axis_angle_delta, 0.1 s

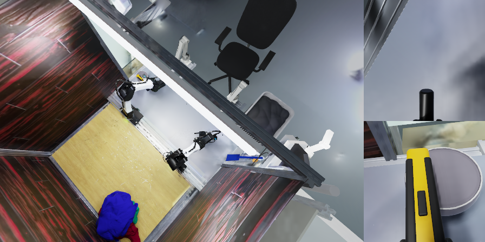R -323 -396 110, -3 -85 -53, -100 6 -5, 32. L -344 314 64, -57 -25 -78, 56 57 -60, 10. Camera -51 335 1369, -18 -18 -97, -69 73 -1

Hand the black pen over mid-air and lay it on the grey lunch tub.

right position: -1.2 -4.1 0.0; rotation: -0.33 0.48 0.81 4.2; gripper: 0.0
left position: -2.6 -4.9 4.7; rotation: -0.57 0.67 0.47 17.6; gripper: 0.0
